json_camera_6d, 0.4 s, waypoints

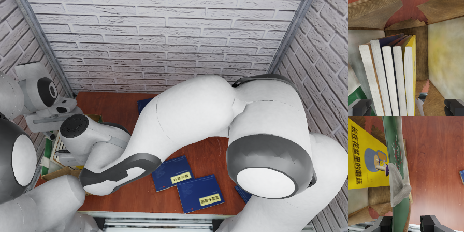R -281 175 710, -13 54 83, 99 1 15, 28. L -429 76 757, 10 85 52, 99 -11 -2, 78. Camera 891, 3 -63 -78
{"right": {"position": [-0.281, 0.175, 0.710], "rotation": [-0.069, -0.842, 0.535, 0.989, 0.013, 0.149], "gripper": 0.028}, "left": {"position": [-0.429, 0.076, 0.757], "rotation": [-0.038, -0.518, 0.854, 0.994, -0.105, -0.019], "gripper": 0.078}}

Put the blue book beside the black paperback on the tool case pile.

{"right": {"position": [-0.284, 0.154, 0.684], "rotation": [-0.072, -0.845, 0.531, 0.988, 0.014, 0.156], "gripper": 0.036}, "left": {"position": [-0.412, -0.042, 0.754], "rotation": [0.382, -0.599, 0.704, 0.922, 0.200, -0.331], "gripper": 0.078}}
